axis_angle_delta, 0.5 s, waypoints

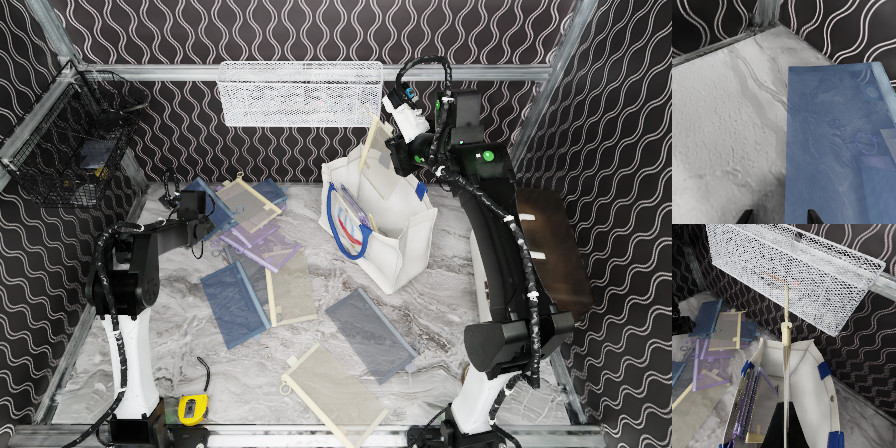R 461 -165 409, 75 47 -46, 58 -81 13, 2. L 553 359 18, 59 36 -72, 67 -71 20, 40. Camera -129 -55 885, 63 0 -78, 0 -100 0

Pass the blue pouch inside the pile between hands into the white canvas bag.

right position: 1.7 1.6 -6.5; rotation: -0.77 0.64 -0.07 5.9; gripper: 0.0
left position: 1.0 0.2 -2.7; rotation: -0.13 -0.99 0.02 2.3
